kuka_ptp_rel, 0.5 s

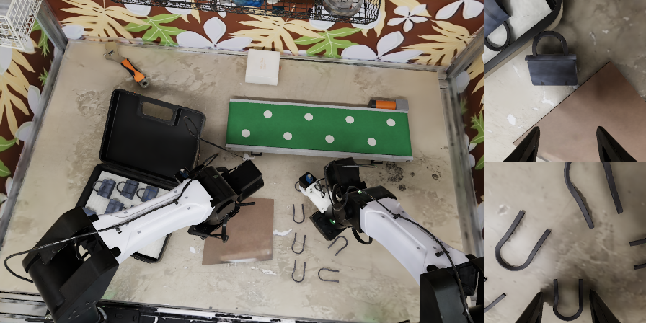R joints 18 95 49 -37 -3 -24, 269 -199 15, 9 9 -99, 68 -74 0, 46. L joints -48 109 75 -57 -6 -93, 242 72 49, 4 10 -99, 71 -70 -5, 56. Camera 62 -3 875, 37 2 -93, 8 -100 1

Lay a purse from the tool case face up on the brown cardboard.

R: GRIP(45.6)
L: PTP_REL {A1 4.44, A2 -2.11, A3 -3.32, A4 2.18, A5 -0.27, A6 3.32}
L: GRIP(55.9)
